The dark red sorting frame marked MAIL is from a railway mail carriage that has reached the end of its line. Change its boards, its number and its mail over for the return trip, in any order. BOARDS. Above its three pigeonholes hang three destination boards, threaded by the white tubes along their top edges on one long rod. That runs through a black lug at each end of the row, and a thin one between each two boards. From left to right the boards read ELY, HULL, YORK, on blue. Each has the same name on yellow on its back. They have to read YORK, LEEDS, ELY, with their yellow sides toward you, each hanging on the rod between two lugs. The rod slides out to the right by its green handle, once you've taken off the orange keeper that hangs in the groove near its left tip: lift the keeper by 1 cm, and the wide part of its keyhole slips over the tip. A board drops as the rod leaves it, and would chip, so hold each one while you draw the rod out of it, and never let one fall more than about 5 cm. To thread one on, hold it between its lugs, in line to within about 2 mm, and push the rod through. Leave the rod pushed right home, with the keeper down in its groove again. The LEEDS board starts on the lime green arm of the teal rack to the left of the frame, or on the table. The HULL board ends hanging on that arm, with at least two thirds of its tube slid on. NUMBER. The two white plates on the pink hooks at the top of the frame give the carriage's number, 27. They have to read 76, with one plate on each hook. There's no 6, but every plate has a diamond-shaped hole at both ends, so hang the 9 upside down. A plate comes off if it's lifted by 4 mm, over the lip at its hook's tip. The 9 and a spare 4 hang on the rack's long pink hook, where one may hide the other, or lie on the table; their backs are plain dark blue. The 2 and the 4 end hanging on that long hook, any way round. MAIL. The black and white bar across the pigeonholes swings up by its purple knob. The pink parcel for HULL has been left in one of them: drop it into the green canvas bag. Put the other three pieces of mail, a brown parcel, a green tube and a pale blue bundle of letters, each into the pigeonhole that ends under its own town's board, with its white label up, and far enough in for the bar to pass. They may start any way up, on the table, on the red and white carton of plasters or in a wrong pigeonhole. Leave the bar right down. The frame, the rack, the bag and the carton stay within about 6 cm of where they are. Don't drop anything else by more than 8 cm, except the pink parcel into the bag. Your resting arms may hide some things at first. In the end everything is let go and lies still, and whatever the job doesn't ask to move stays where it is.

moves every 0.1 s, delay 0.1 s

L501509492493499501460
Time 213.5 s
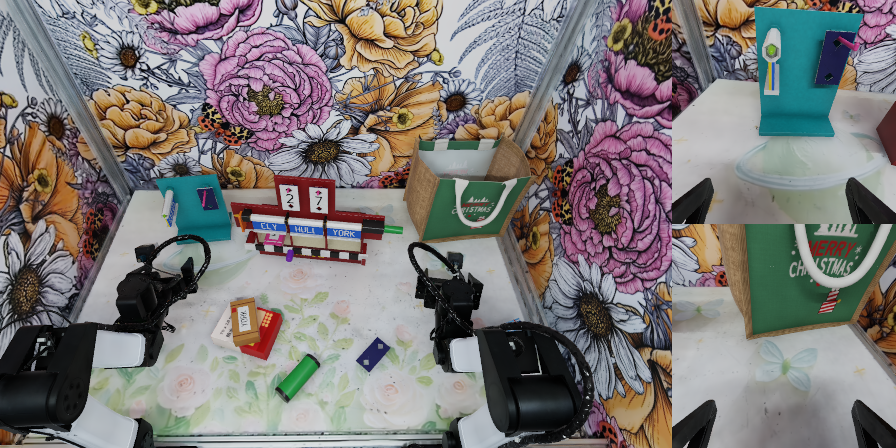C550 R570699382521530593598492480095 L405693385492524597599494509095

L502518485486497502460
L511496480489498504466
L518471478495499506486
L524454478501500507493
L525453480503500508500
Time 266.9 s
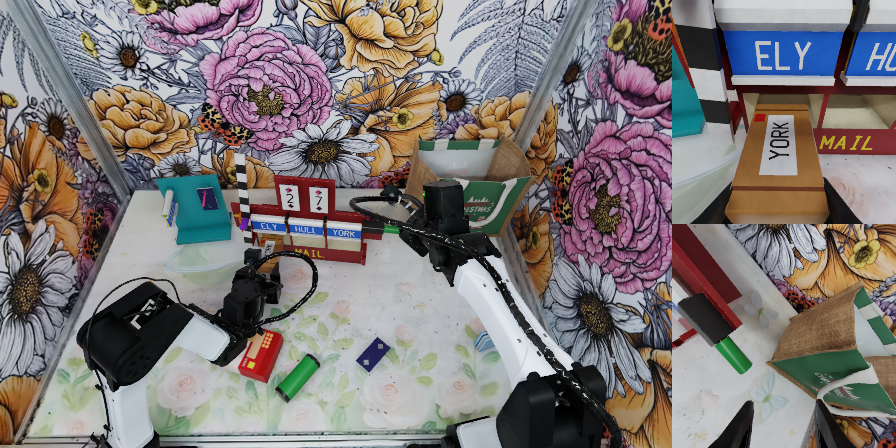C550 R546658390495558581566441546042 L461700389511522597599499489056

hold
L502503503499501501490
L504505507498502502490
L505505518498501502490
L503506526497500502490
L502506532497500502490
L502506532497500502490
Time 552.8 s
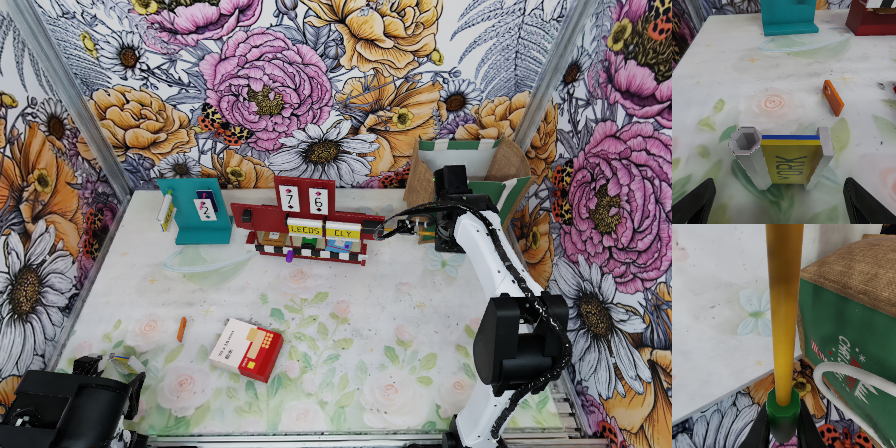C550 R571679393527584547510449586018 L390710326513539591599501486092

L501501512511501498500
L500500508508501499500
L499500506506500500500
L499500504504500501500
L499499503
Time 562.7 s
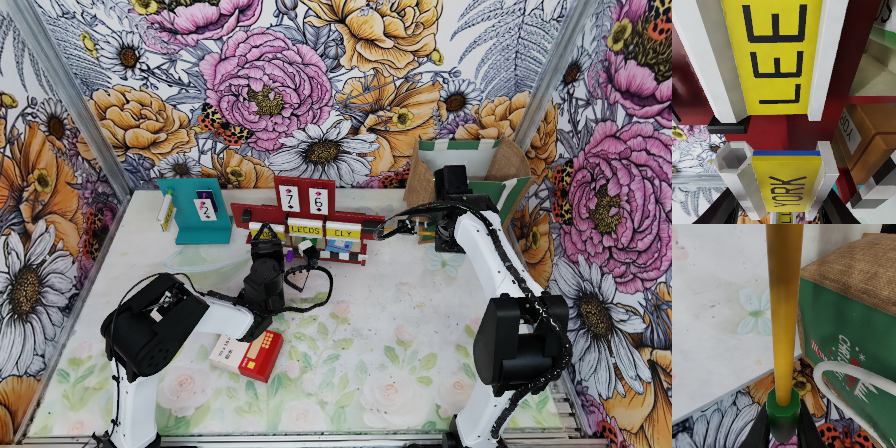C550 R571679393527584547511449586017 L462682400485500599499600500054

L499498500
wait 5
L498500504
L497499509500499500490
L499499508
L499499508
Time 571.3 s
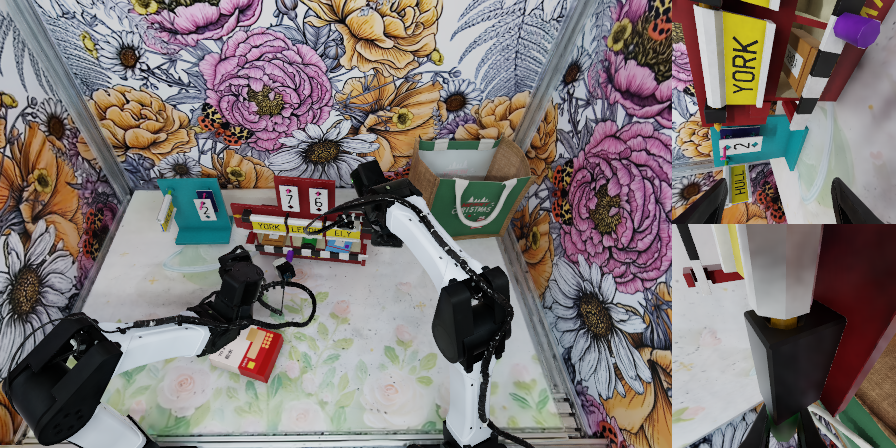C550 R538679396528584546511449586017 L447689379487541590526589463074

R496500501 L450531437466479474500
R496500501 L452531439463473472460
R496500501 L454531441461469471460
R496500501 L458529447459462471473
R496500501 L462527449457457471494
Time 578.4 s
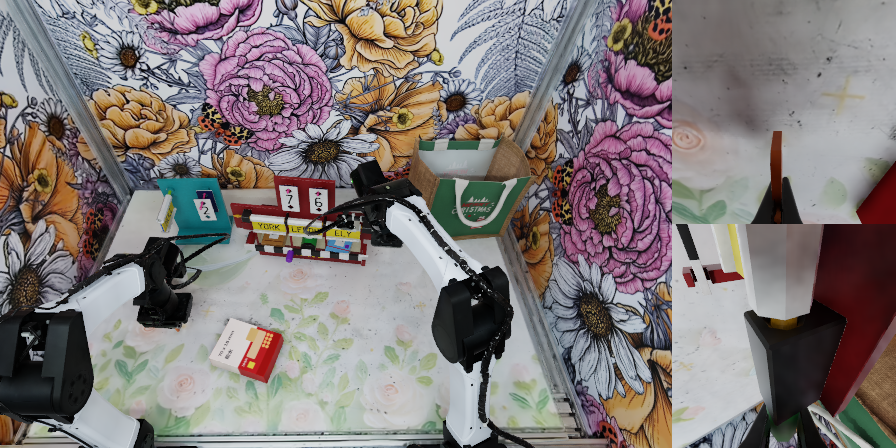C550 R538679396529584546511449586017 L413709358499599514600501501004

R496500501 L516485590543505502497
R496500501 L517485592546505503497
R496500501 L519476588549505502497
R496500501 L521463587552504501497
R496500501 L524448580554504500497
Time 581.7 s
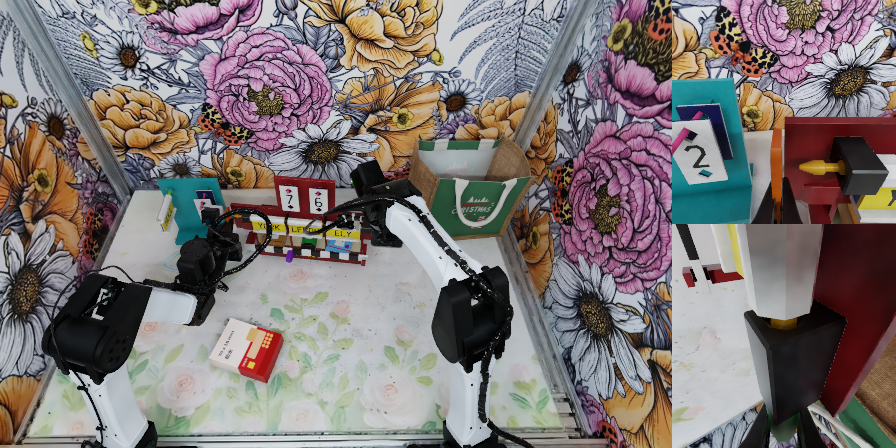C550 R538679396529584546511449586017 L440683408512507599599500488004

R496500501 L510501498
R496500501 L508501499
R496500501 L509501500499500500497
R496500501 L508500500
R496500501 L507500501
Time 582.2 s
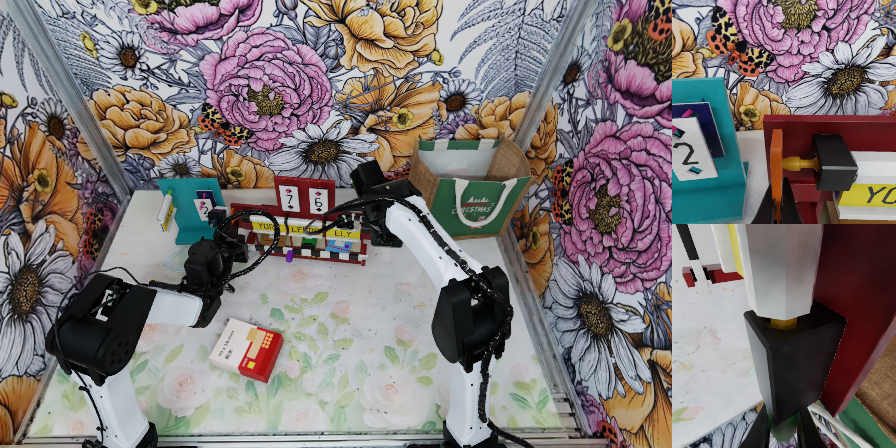C550 R538679396529584546511449586017 L442683407510508599600500490004

R496500501 L505500501
R496500501 L505500501
R496500501 L505500501
R496500501 L505500501
R496500501 L504500500
R496500501 L503500500
R496500501 L502500500
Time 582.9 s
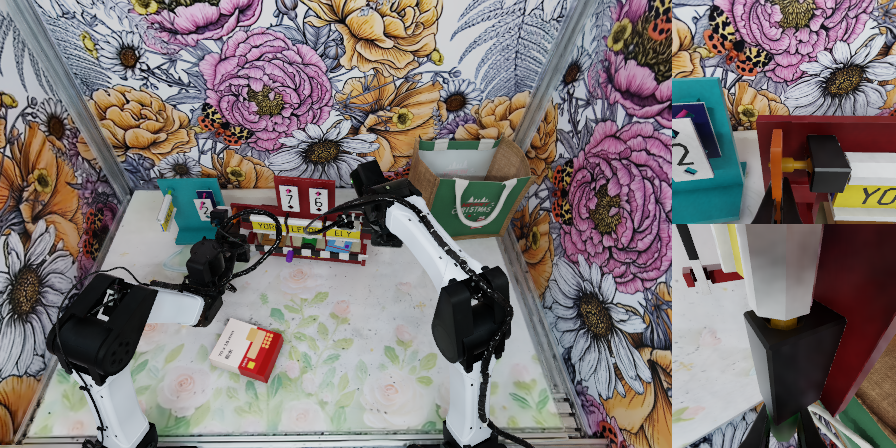C550 R538679396529584546511449586017 L443683408511508599599500489004

R496500501 L502500500
R496500501
R496500501
R496500501 L503500499
R496500501 L505500499500500500497
R496500501 L508501499
R496500501 L509500499
R496500501 L503500499
R496500501 L498500500501498500497
R496500501 L498500500
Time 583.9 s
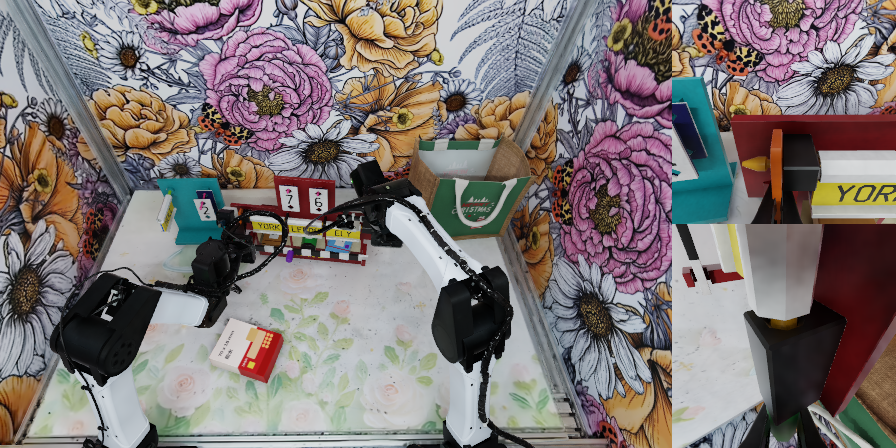C550 R538679396529584546511449586017 L447683407512508599599500488004

R496500501 L498499500502498499497
R496500501 L498500500503498499497
R496500501 L498501499503498499497
R496500501 L498506499501499500497
R496500501 L498511499498499501497
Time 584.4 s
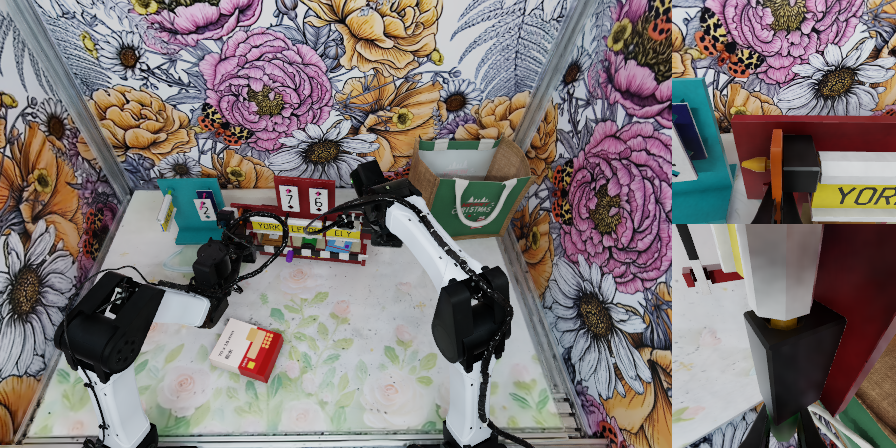C550 R538679396529584546511449586017 L447683407512506599599499488004

R496500501 L498511499
R496500501 L498511498497500501497
R496500501 L498510498
R496500501 L498509498
R496500501 L498509498
R496500501 L498509498
R496500501 L498509498
R496500501 L498508498
R496500501 L498508498
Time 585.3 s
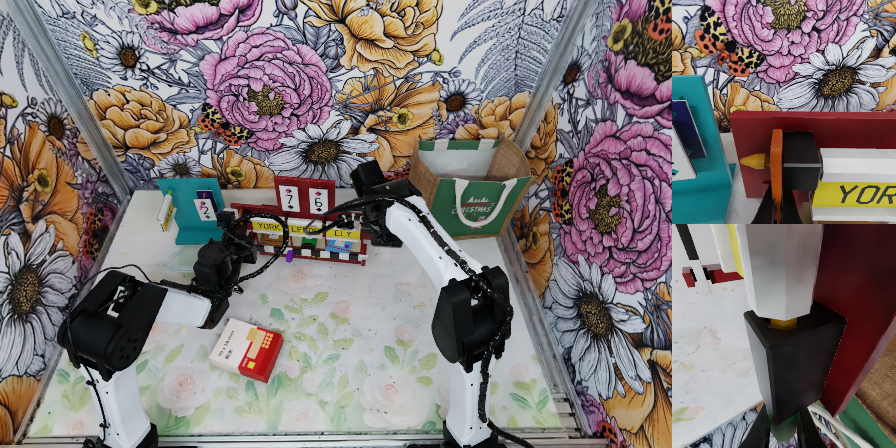C550 R538679396529584546511449586017 L447684407512506599599499488004

R496500501 L498506499
R496500501 L498505499
R496500501 L499505499
R496500501 L500504499
R496500501 L500504499
R496500501 L500504499
R496500501 L500504499
R496500501 L500504500
R496500501 L500504500
R496500501 L500504500
R496500501 L500504500
R496500501 L500504500
R496500501 L501504499
R496500501 L501504499
R496500501 L500504500
R496500501 L500503500
R496500501501500502525 L500503499499500501522
R496500501501500502525 L501503499499500501522
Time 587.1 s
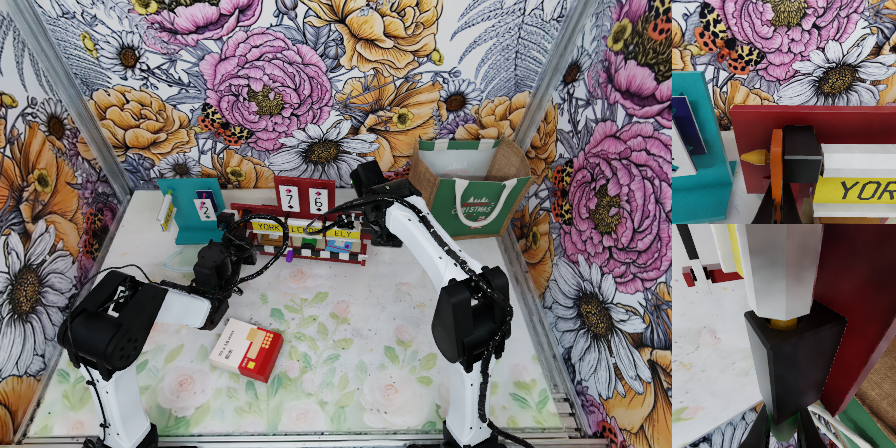C550 R537679397528584547511449585023 L447685407512508599599500488009

R500501497498500500518 L499499500501499500516
R512500498498501497500 L497482503506497498500
R509492492498501497500 L495469495509497496500
R508484487498501496500 L494463485510497496500
R500470487502503503500 L492473474507496498500
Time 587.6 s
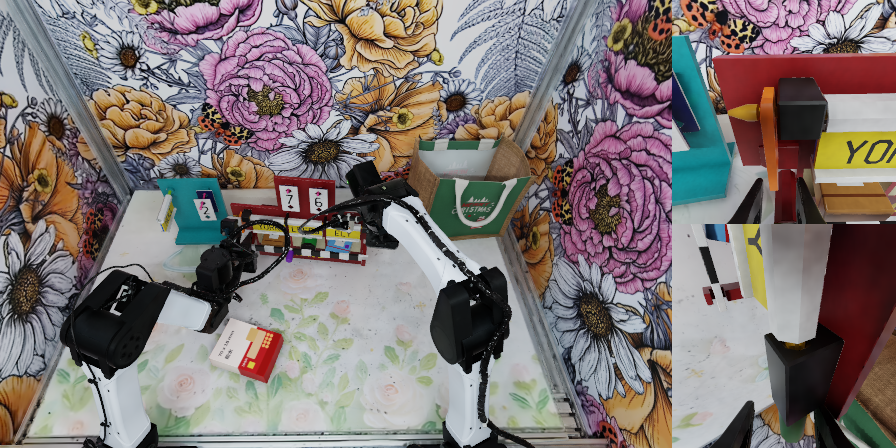C550 R533678395524586546513451586041 L446693404513517598599502487025

R493459487506505509500 L492477469505496499500
R517462480508516521500 L492465463506496498500
R544467472507526530500 L491452460508496497500
R567473460507535538500 L492438464512496495500
R577476458507540542500 L493434471515496494500
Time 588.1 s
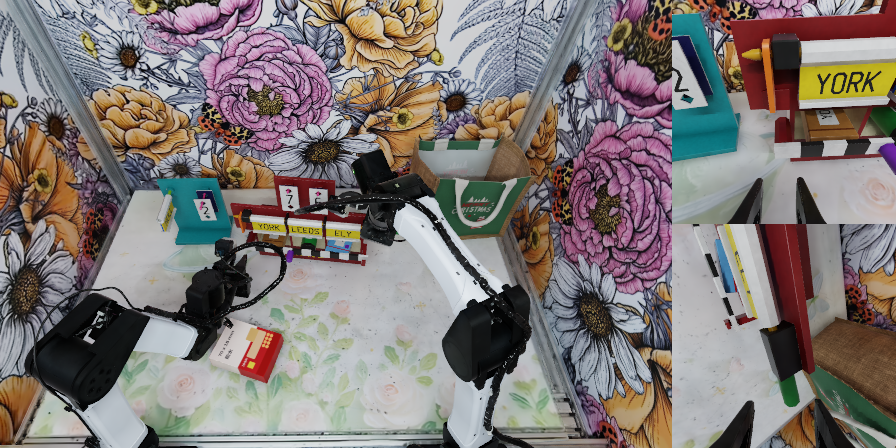C550 R534664388503585553544451575041 L446689386515520597599503485025

R570487452507540542500 L492450482512496494500
R559494449506539541500 L492464489509495495500
R548504448505535537500 L493473496508495496500
R543507450505532533500 L494474499508496496500
R533511458504525525500 L494473500508496496500
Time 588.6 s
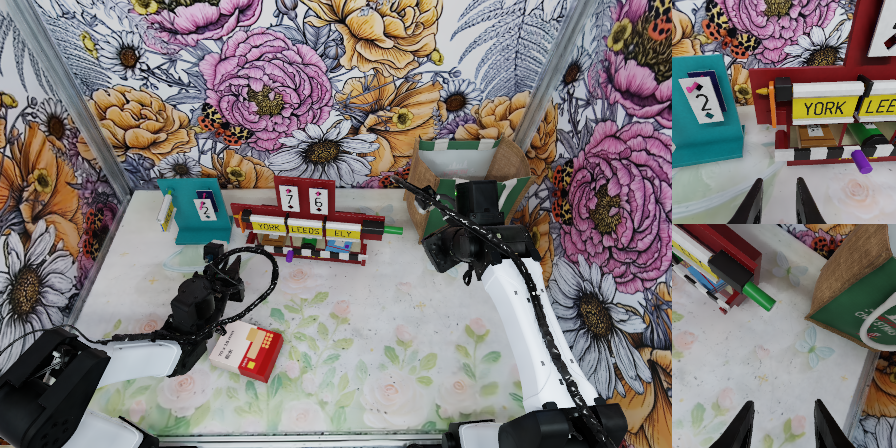C550 R555658370488576564589480541041 L445683381515516598599503485025

R527513466503520519500 L494472501509496496500
R520513478501514511500 L494471501509496495500
R518515485499511506500 L494470501509496495500
R515514491497508501500 L495472502509496495500
R515514493497507499500 L497478502507497496500
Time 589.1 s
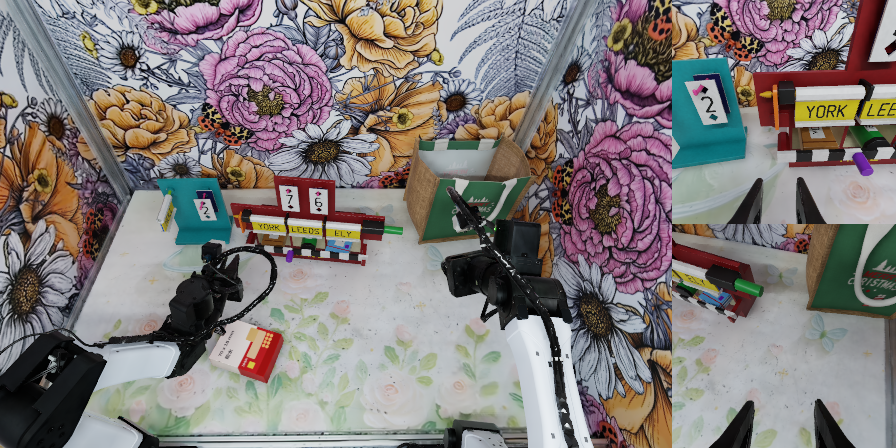C550 R560659360483568571597501523041 L444681381513513598599502486025

R515513494497506497500 L499487502505498497500
R516513494496505496500 L501492502503499498500
R516513493496505496500 L502494502
R516513493496505495500 L502496501
R513512493496504496500 L502498501
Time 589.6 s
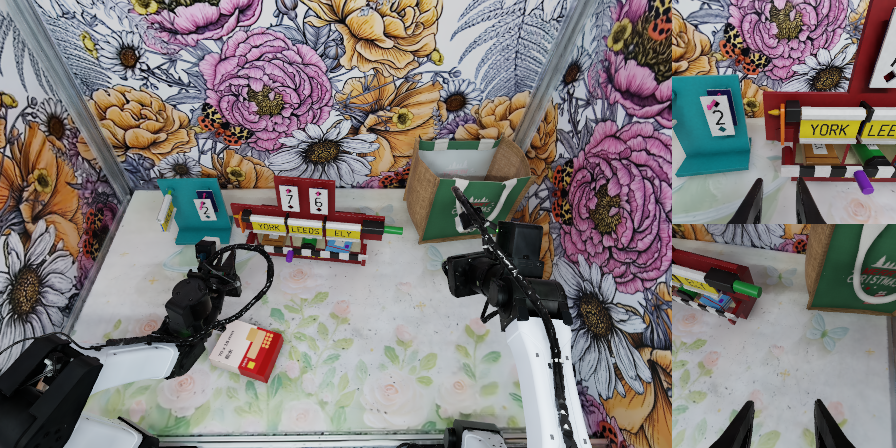C550 R561659360483568571598503520041 L443676381511508599599500489025

R509508495497503496500 L502499501
R506505496498502497500
R503504497
R502503498
L500502500
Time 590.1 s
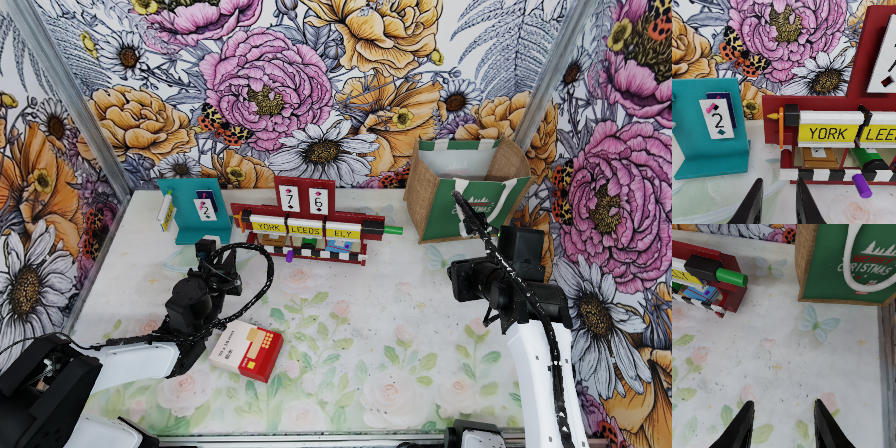C550 R564662359488570570599500517041 L444676381511507599599499489025

L500502500
L500502500
L500502500
L500502500
hold
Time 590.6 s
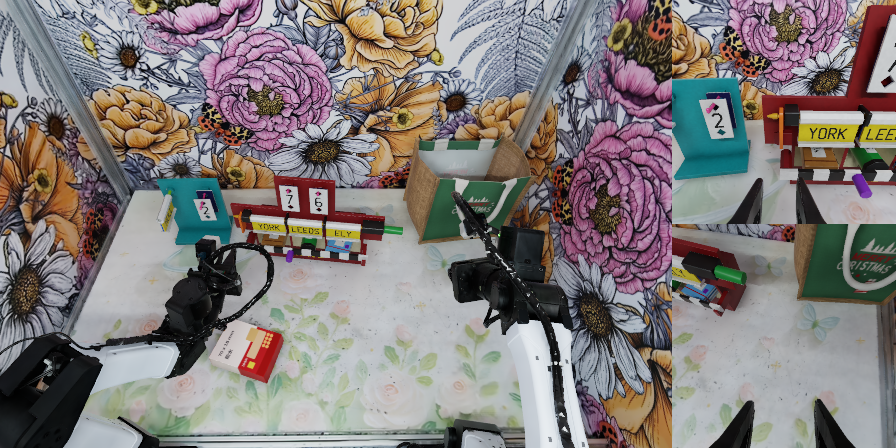C550 R564662358488571570599500517041 L444676381511507599599499489025

L500502500
L500502500
L500502500
hold
hold
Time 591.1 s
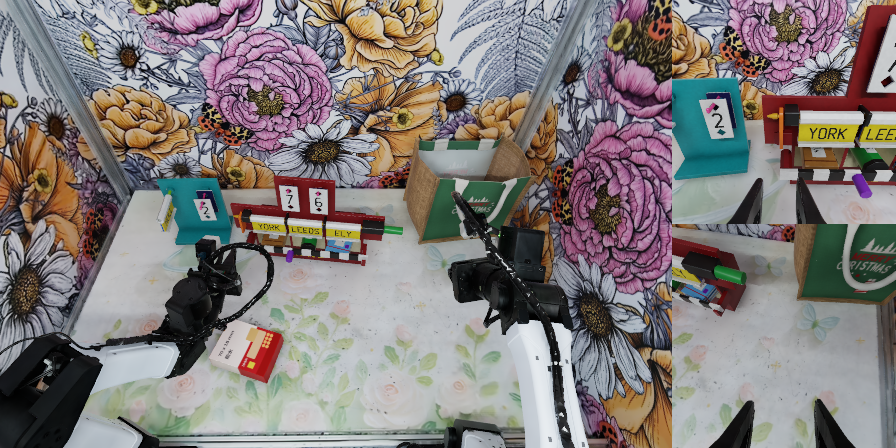C550 R564662358488571570599500517041 L444676381511507599599499489025

L500502500
hold
hold
hold
hold
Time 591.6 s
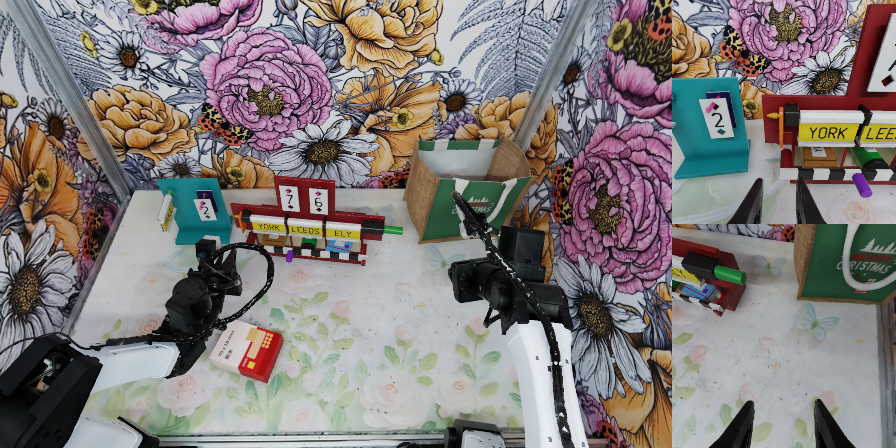C550 R564662358488571570599500517041 L444676381511507599599499489025

done
